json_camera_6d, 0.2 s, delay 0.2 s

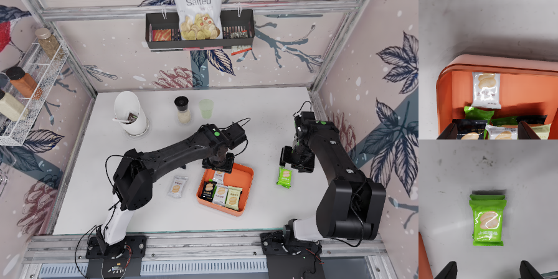R 305 104 821, 2 53 85, 96 24 -17, 60. L 38 106 847, 8 43 90, 97 18 -18, 58. Camera 866, -2 -52 -85
{"right": {"position": [0.305, 0.104, 0.821], "rotation": [0.293, -0.816, 0.499, 0.956, 0.240, -0.170], "gripper": 0.060}, "left": {"position": [0.038, 0.106, 0.847], "rotation": [0.244, -0.881, 0.405, 0.966, 0.185, -0.180], "gripper": 0.058}}

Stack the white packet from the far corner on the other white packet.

{"right": {"position": [0.305, 0.104, 0.821], "rotation": [0.293, -0.816, 0.498, 0.956, 0.240, -0.170], "gripper": 0.060}, "left": {"position": [0.044, 0.118, 0.883], "rotation": [0.261, -0.889, 0.376, 0.959, 0.194, -0.208], "gripper": 0.058}}
